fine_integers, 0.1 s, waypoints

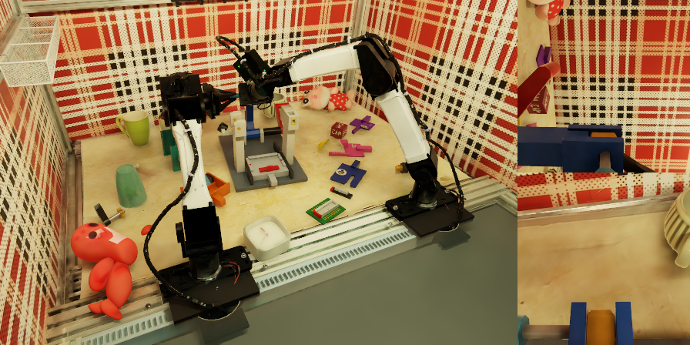R 494 -2 177, 85 -12 -52, -14 -99 0, 49. L 528 51 174, 10 -99 -1, -1 -1 100, 13. Camera -517 394 640, 75 -32 -58, -39 -92 0
49412,-215,17658,26672,-1880,15033,4937,52805,5138,17406,15777,686,895,1327

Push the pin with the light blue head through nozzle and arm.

49434,-219,17727,26668,-1768,15164,672,52716,4518,17323,15771,677,880,0
